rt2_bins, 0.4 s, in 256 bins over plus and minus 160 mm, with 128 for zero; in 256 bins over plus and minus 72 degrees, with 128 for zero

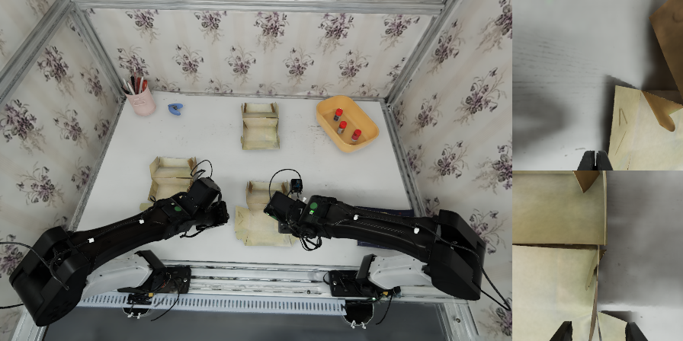R 166 -93 69, 38 4 -92, 2 -100 -4, 35. L 184 109 43, 30 -44 -85, 9 -87 48, 0. Camera -118 15 832, 51 0 -86, 2 -100 1

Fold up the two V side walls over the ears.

0 133 128 115 128 128 127 166 130 121 115 128 128 128 255
